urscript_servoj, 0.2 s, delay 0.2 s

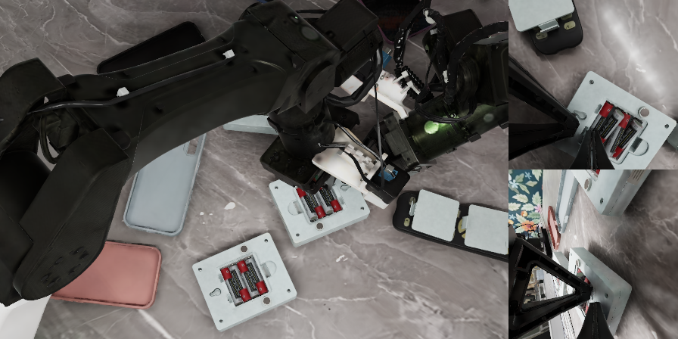R joints 17 116 62 -40 -58 -15, 264 -79 38, -29 81 -52, 33 -43 -84, 0. L joints -46 126 96 -57 20 80, 255 -48 40, -21 -27 -94, -80 61 1, 4. Camera 11 13 723, 35 3 -94, 1 -100 -3
servoj([0.2937, 2.0217, 1.0786, -0.6897, -1.0205, -0.2624]) # right
rq_move(255) # right
servoj([-0.8098, 2.1932, 1.6824, -0.9964, 0.3476, 1.3887]) # left
rq_move(243) # left

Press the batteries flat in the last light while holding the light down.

servoj([0.2907, 2.0439, 1.0800, -0.6819, -0.9703, -0.2600]) # right
servoj([-0.8523, 2.0664, 1.5960, -0.9525, 0.3409, 1.3437]) # left
rq_move(246) # left
